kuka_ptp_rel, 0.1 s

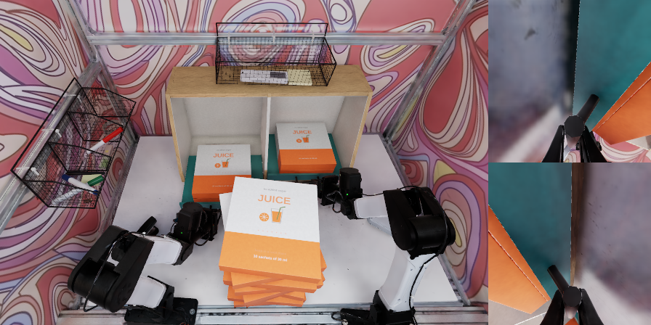R joints 10 111 47 28 -20 94, 450 -169 38, 70 46 -54, -59 -4 -80, 13. L joints -19 80 13 33 6 -103, 300 180 39, 74 -38 -55, 61 4 79, 12. Camera -140 57 870, 63 4 -78, 6 -100 0

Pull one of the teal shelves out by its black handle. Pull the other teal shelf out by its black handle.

R: PTP_REL {A1 0.07, A2 -0.36, A3 -0.57, A4 0.22, A5 0.06, A6 0.04}
R: GRIP(0.0)
L: PTP_REL {A1 -0.26, A2 -0.52, A3 -0.35, A4 -0.11, A5 -0.24, A6 -0.13}
L: GRIP(0.0)
